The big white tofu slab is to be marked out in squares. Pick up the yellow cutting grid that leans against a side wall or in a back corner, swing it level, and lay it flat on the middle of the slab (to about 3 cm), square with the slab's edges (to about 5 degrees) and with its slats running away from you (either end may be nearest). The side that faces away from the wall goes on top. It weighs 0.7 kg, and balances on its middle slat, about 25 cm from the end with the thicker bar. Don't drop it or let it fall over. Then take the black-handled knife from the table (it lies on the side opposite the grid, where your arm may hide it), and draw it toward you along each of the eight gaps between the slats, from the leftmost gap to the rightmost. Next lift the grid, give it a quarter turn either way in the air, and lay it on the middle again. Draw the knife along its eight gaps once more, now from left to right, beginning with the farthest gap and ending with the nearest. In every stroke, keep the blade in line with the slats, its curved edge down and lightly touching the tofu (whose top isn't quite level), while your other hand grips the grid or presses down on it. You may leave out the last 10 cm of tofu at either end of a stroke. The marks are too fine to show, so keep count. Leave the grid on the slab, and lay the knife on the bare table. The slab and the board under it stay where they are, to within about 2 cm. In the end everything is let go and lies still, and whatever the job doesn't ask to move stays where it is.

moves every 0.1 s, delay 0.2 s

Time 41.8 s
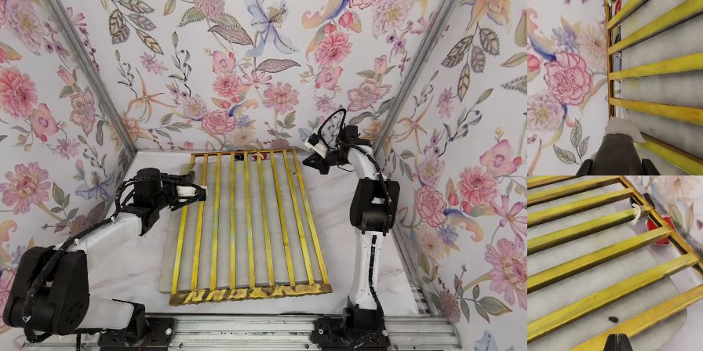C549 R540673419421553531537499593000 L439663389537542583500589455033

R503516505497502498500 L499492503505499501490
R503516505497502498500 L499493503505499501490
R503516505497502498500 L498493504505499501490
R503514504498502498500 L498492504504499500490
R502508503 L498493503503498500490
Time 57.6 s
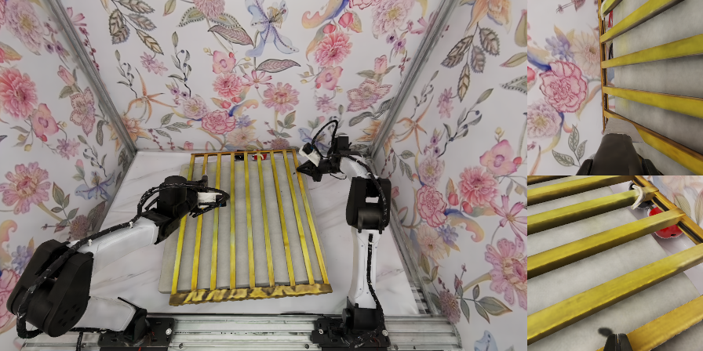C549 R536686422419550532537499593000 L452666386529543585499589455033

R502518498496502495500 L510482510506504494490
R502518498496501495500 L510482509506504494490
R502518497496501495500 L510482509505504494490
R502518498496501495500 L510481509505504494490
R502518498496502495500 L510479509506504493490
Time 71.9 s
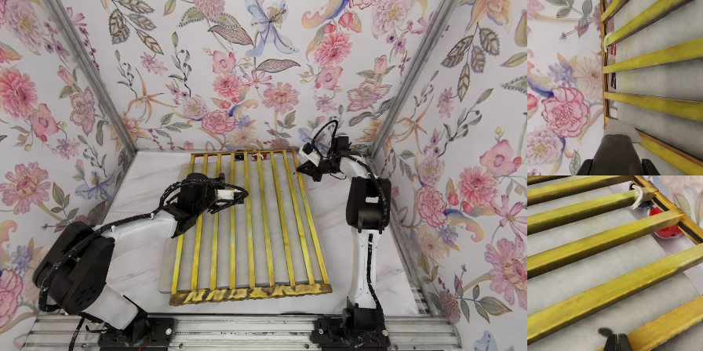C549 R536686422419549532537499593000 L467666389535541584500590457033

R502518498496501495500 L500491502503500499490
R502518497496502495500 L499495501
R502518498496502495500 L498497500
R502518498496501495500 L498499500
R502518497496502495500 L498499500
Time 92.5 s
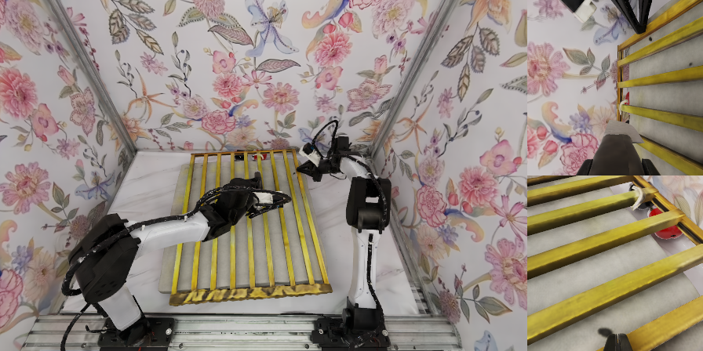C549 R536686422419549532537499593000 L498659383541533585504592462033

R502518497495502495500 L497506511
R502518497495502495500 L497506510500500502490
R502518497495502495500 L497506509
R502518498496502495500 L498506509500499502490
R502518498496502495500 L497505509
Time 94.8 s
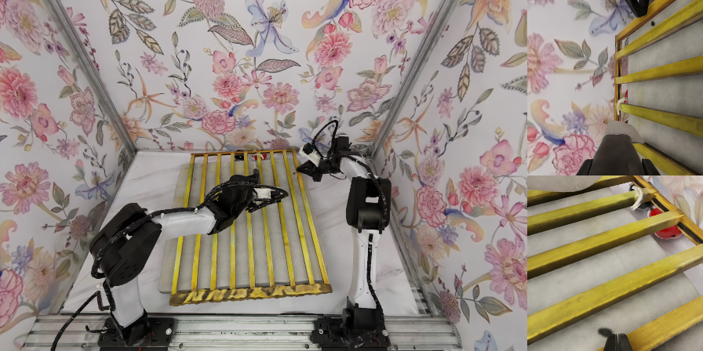C549 R536686422419549532537499593000 L496668392540533586503593463033

R502518498496502495500 L488533469489495508490
R502518497495502495500 L488531457488495509490
R502518497495502495500 L488529448489495509490
R502518497495502495500 L488529452489495509490
R502518498496502495500 L489528450489496508490
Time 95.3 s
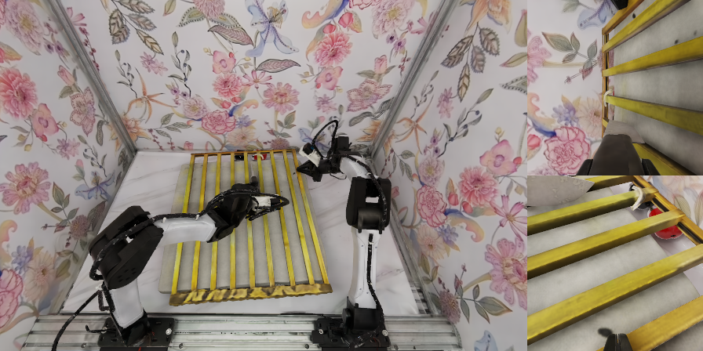C549 R536686422419549532537499593000 L495671386536535587503592462033

R502518498496502495500 L488526450490496508490
R502518498496502495500 L487526454490497508490
R502518497495502495500 L488525451491497508490
R502518497495502495500 L487525450492497508490
R502518497495502495500 L486525456492497507490
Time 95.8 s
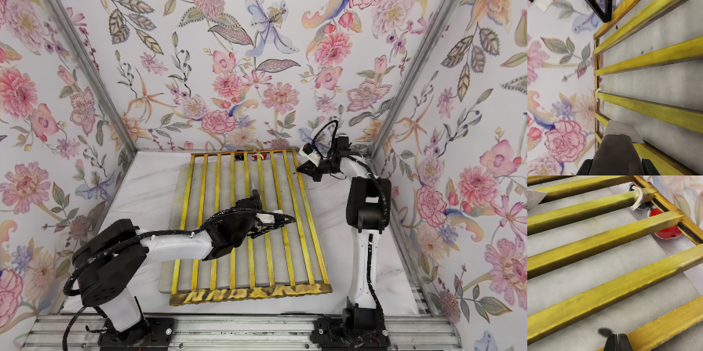C549 R536686422419549532537499593000 L497670371534537587502592460033

R502518498496502495500 L486524453493498508490
R502518498496502495500 L486524452493498508490
R502518498496502495500 L484524458493498508490
R502518497495502495500 L485524455494499508490
R502518497495502495500 L484524454494498507490
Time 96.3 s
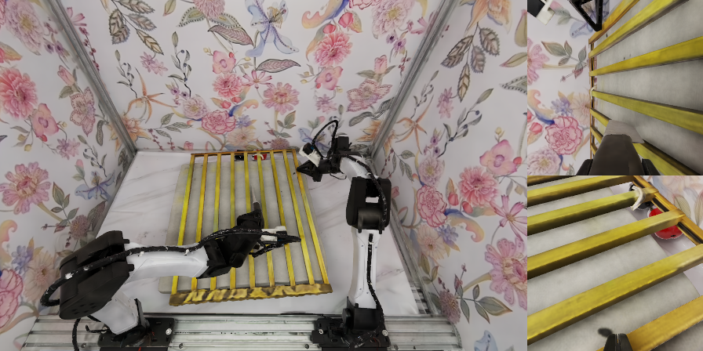C549 R536686422419549532537499593000 L498670356534537586502592460033

R502518497495502495500 L483524460494498508490
R502518498496502495500 L484523456494499508490
R502518498496502495500 L483523455495500508490
R502518498496502495500 L481523462495500508490
R502518497495502495500 L484521459496500507490
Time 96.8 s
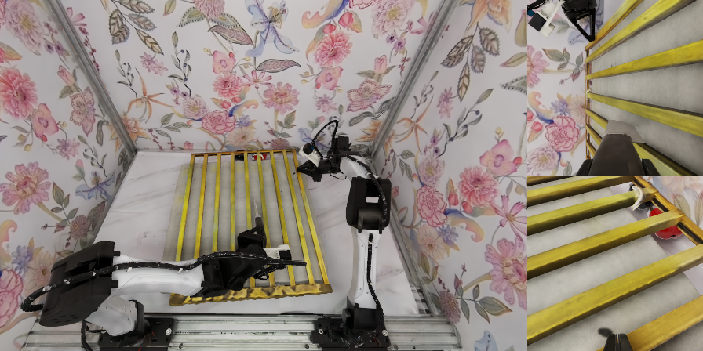C549 R536686422419549532537499593000 L499670342535537586502592460033

R502518497495502495500 L485519458496500506490
R502518497495502495500 L485519464496500506490
R502518498496502495500 L486520460496501507490
R502518498496502495500 L486522459497501507490
R502518498496502495500 L486522464497501508490
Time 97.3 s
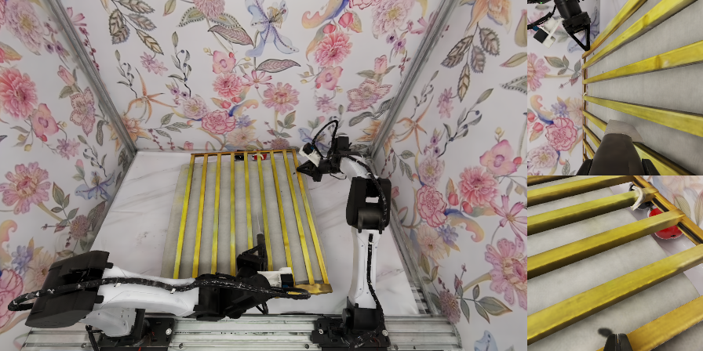C549 R536686422419549532537499593000 L500670328538536585502592460033

R502518497495502495500 L487522461497502507490
R502518497495502495500 L487521460496502506490
R502518497495502495500 L487521467497502507490
R502518498496502495500 L487521464497503507490
R502518498496502495500 L487520462497502506490
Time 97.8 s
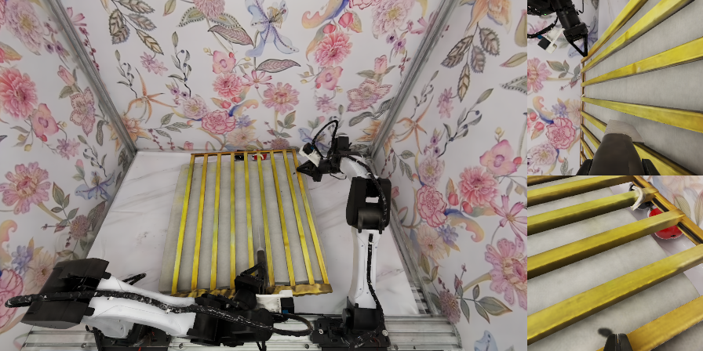C549 R536686422419549532537499593000 L500670313541535584503592461033

R502518498496502495500 L487520469497502507490
R502518497495502495500 L488519468497503506490
R502518497495502495500 L487519470497503506490
R502518497495502495500 L490500475500502504490
R502518498496502495500 L493481481503501503490
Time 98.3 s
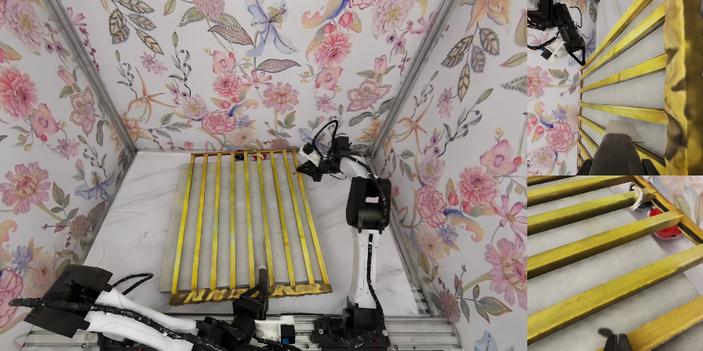C549 R536686422419549532537499593000 L501670301545534583504592461033

R502518498496502495500 L492465503502499503490
R502518498496502495500 L489453521504498504490
R502518497495502495500 L489460537503498504490
R502518497495502495500 L490468545503498505490
R502518497495502495500 L494482545503500506490
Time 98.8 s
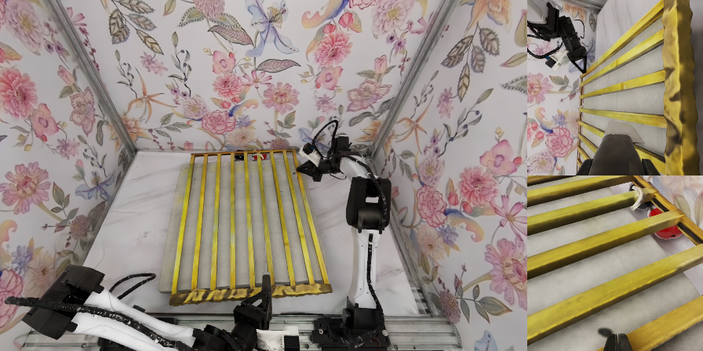C549 R536686422419549532537499593000 L503662297548535580504591458033

R502518498496502495500 L501493541503503508490
R502518498496502495500 L506499539502505508490
R502518498496502495500 L510499538502505506490
R502518497495502495500 L507500526501505505490
R502518497495502495500 L505502526502504505490
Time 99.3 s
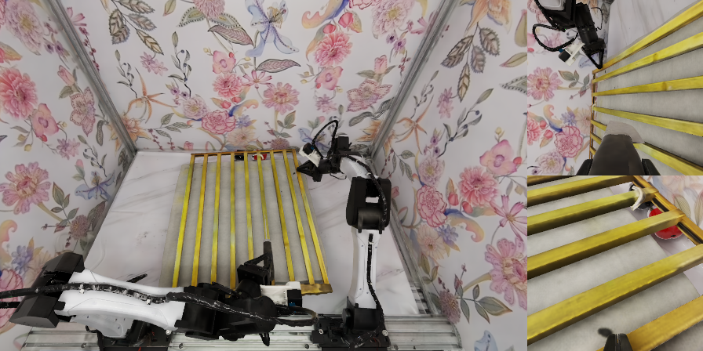C549 R536686422419549532537499593000 L505653316545536582505591458033

R502518497495502495500 L504504530501503505490
R502518498496502495500 L502504539501501504490
R502518498496502495500 L501504532501500504490
R502518497496502495500 L503502530501501503490
R502518497495502495500 L505499531501502502490
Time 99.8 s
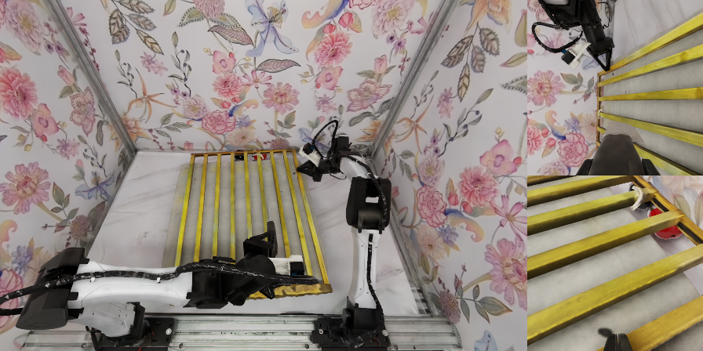C549 R536686422419549532537499593000 L507653331545536582503591458033

R502518497495502495500 L504497539502501501490
R502518497495502495500 L503496532
R502518498496502495500 L505498530
R502518498496502495500 L508500531501502500490
R502518498496502495500 L508500538
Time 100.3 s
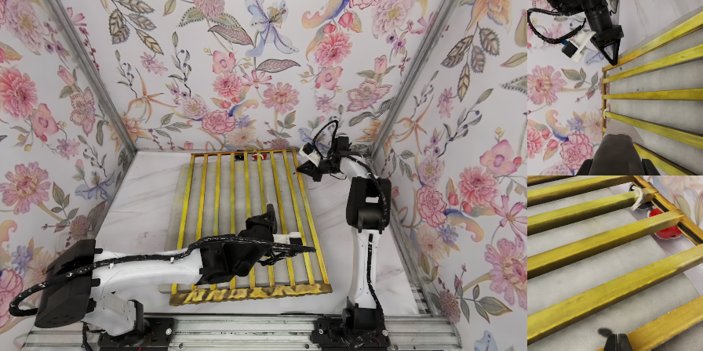C549 R536686422419549532537499593000 L507654346543536583502591459033

R502518497495502495500 L506500531502501500490
R502518497495502495500 L506500530
R502518497495502495500 L507500531
R502518498495502495500 L508501539502501500490
R502518498496502495500 L505500532
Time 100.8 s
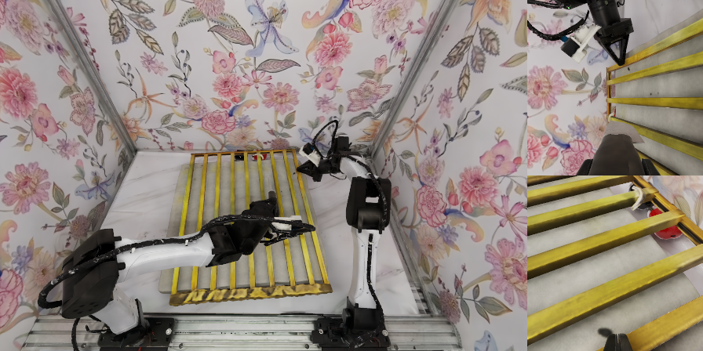C549 R536686422419549532537499593000 L510655360543536583502592460033

R502518498496502495500 L506502531502502499490
R502518498496502495500 L506503531502503499490
R502518497495502495500 L507503537502502499490
R502518497495502495500 L506502530
R502518497495502495500 L502503525
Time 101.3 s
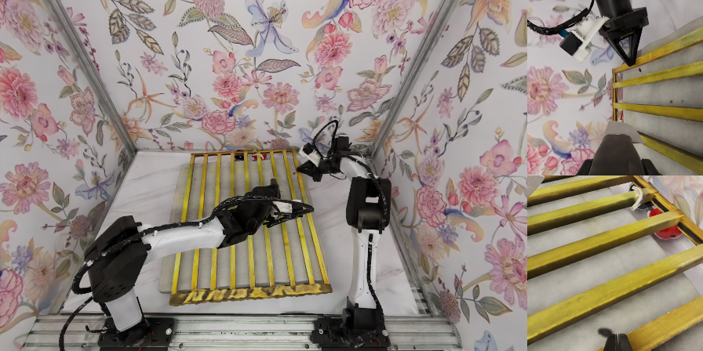C549 R536686422419549532537499593000 L512658377543534584502592461033

R502518498496502495500 L500503518501501500490
R502518498496502495500 L499504517501500500490
R502518497495502495500 L498505516
R502518497495502495500 L498504513500499500490
R502518497495502495500 L499503511
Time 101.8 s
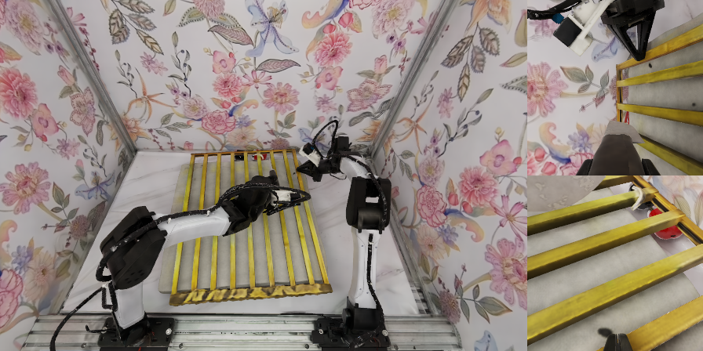C549 R536686422419549532537499593000 L511660386542534585502593462033

R502518498496502495500 L499501509500499500490
R502518498496502495500 L499501508
R502518498496502495500 L499502508500499500490
R502518497495502495500 L499503508
R502518497495502495500 L499503506
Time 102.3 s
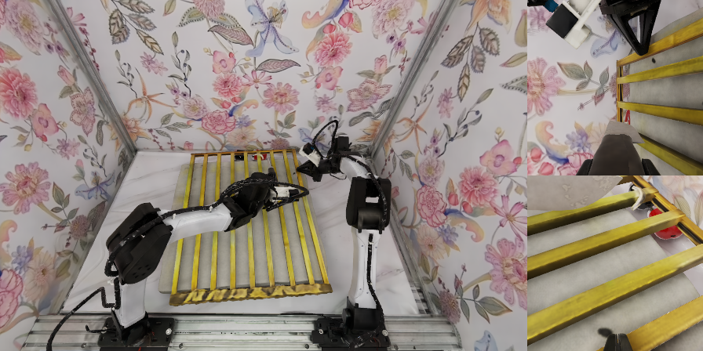C549 R536686422419549532537499593000 L510662391540534585502593462033

R502518497495502495500 L499502503
R502518498495502495500
R502518498496502495500
R502518498496502495500
R502518498496502495500
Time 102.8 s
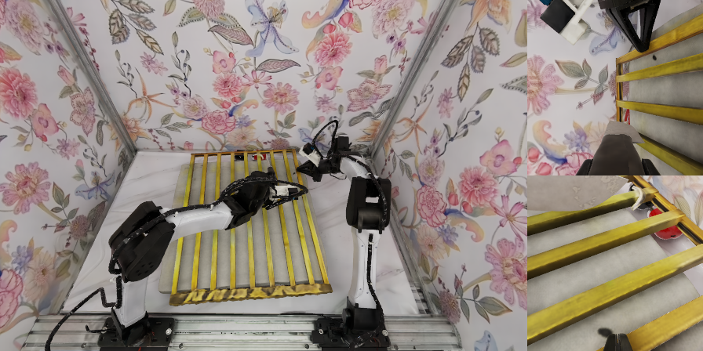C549 R536686422419549532537499593000 L510663392540534585502592462033

R502518497495502495500
R502518497495502495500
R502518497495502495500
R502518498496502495500 L501510500501500499490
R502518498496502495500 L503521500502501498490
R502518498495502495500 L498532496500500500490
R502518497495502495500 L492542492496498503490
R502518497495502495500 L489542480492497507490
R502518498496502495500 L489537470490496509490
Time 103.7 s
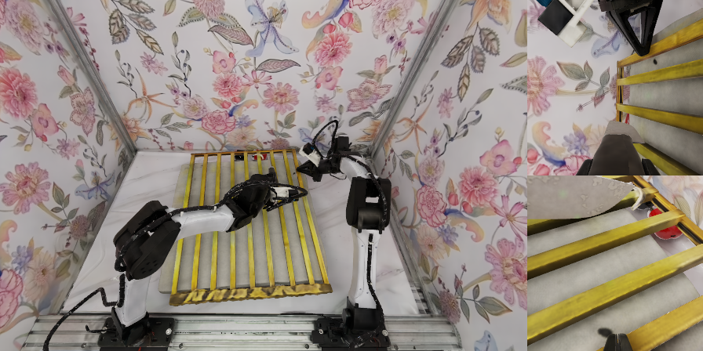C549 R536686422419549532537499593000 L511667393541532586504593464033

R502518498496502495500 L490530471490496508490
R502518498496502495500 L489528460490496509490
R502518497495502495500 L489527451490496509490
R502518497495502495500 L489527454490497508490
R502518497495502495500 L491525451490497508490
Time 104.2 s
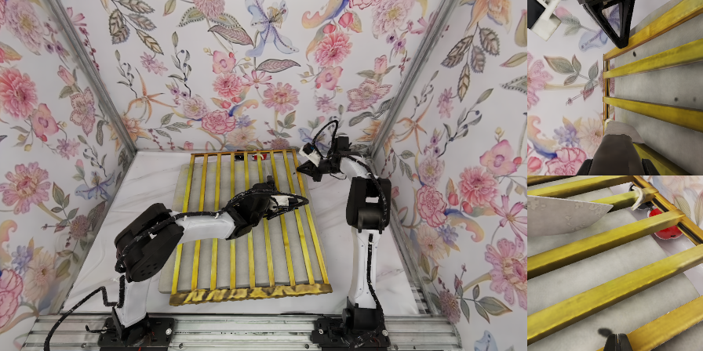C549 R536686422419549532537499593000 L510671387537533587503593463033

R502518497495502495500 L490524450491497508490
R502518498496502495500 L488524456491497508490
R502518498496502495500 L489523451492498508490
R502518498496502495500 L488522450492498507490
R502518497495502495500 L487522457493498507490
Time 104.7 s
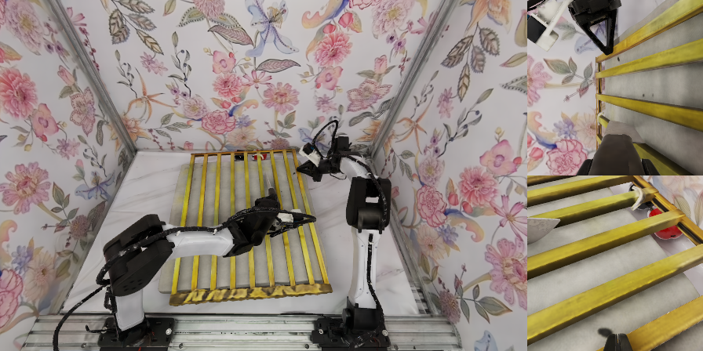C549 R536686422419549532537499593000 L511670373536535587502592462033

R502518497495502495500 L488522454493499508490
R502518497495502495500 L487522453493498507490
R502518498496502495500 L486522459494498508490
R502518498496502495500 L487522455494499508490
R502518497495502495500 L486522453494499508490
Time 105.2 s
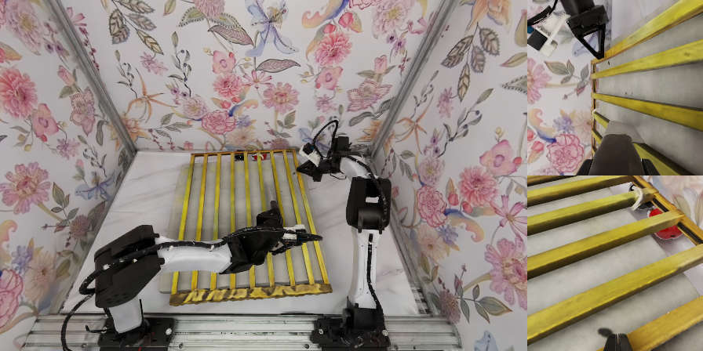C549 R536686422419549532537499593000 L512670358536535586502592461033

R502518497495502495500 L484522460494499507490
R502518497495502495500 L485522456495500508490
R502518498496502495500 L484521455495500507490
R502518498496502495500 L484521462495500508490
R502518498496502495500 L486520457495501507490
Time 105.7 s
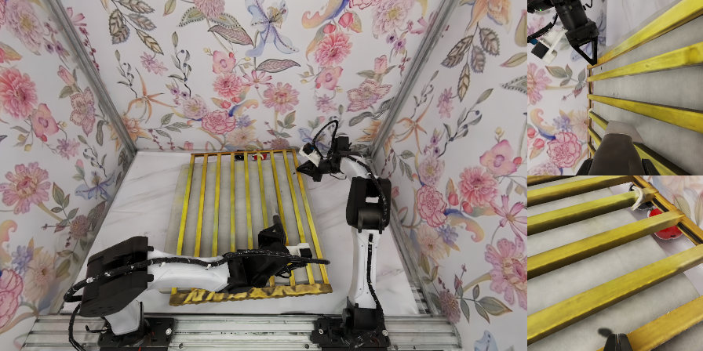C549 R536686422419549532537499593000 L514670343537535586502592461033

R502518497495502495500 L486519456496501506490
R502518497495502495500 L486519462496501507490
R502518497495502495500 L487520458496501507490
R502518498496502495500 L487521458497501507490
R502518498496502495500 L486521464496501507490
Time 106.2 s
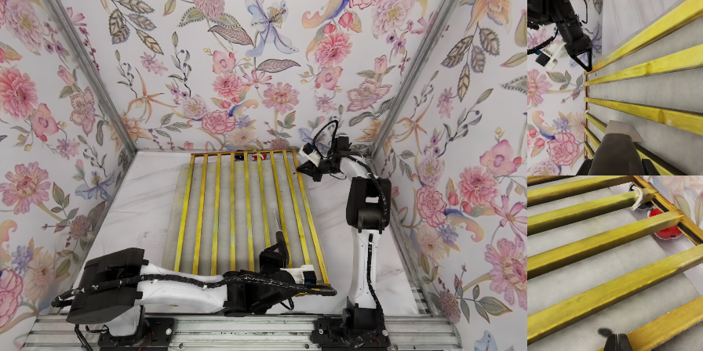C549 R536686422419549532537499593000 L515670330539535585502592461033

R502518497495502495500 L488521459496502507490
R502518497495502495500 L488522458496502507490
R502518497495502495500 L488522463496503507490
R502518498496502495500 L489522460497503507490
R502518498496502495500 L489521459497503506490
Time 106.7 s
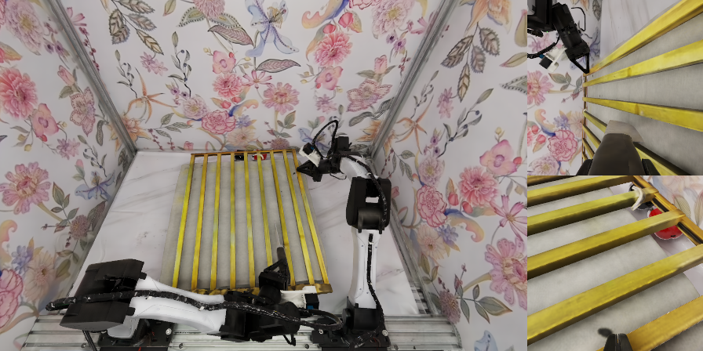C549 R536686422419549532537499593000 L515670316541533585503592462033

R502518498496502495500 L489521465497503507490
R502518497495502495500 L490521464497504507490
R502518497495502495500 L490521466497503506490
R502518497495502495500 L492500472500501504490
R502518498495502495500 L494480479503500502490
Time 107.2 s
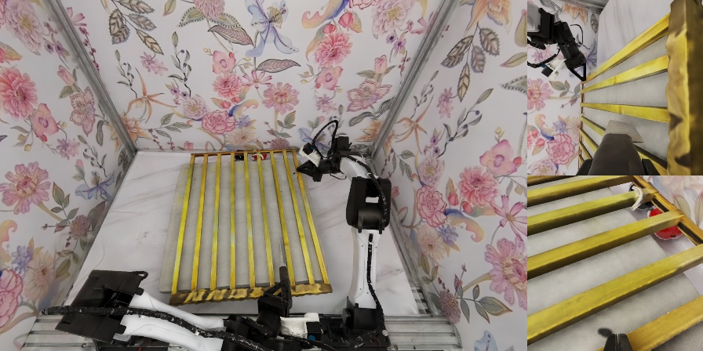C549 R536686422419549532537499593000 L515670301545533583504592462033

R502518498496502495500 L492464501502499503490
R502518498496502495500 L489453521503498504490
R502518498496502495500 L488458538502498504490
R502518497495502495500 L489466546502498504490
R502518497495502495500 L492479547502499505490
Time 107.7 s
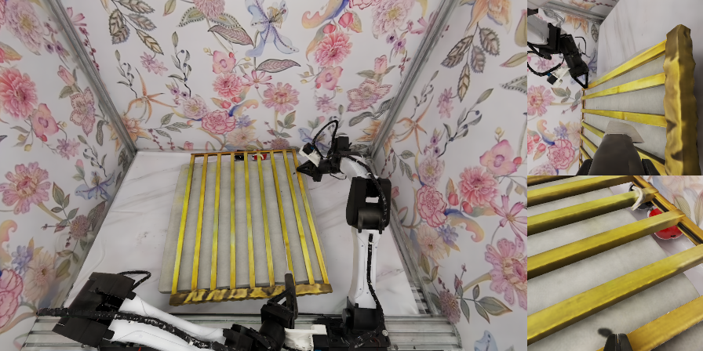C549 R536686422419549532537499593000 L517660300548534581505591459033

R502518497495502495500 L500491543502502506490
R502518498495502495500 L505496540501504506490
R502518498496502495500 L507497539501505505490
R502518498496502495500 L505499526501505505490
R502518498496502495500 L504500527501504504490
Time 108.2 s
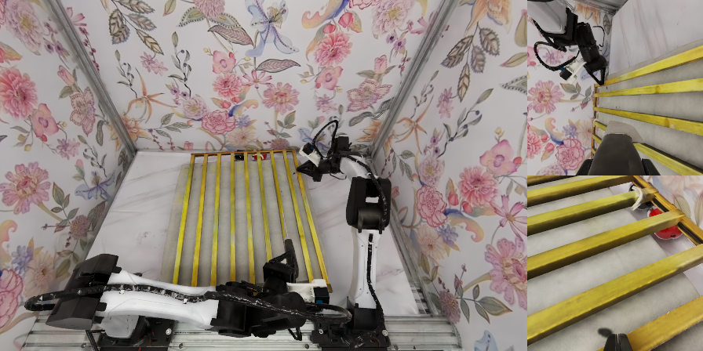C549 R536686422419549532537499593000 L519654318546534582505591459033

R502518497495502495500 L503502530501503504490
R502518497495502495500 L502503539501501504490
R502518497495502495500 L501504532501500504490
R502518498496502495500 L503502530501501503490
R502518498496502495500 L505500530
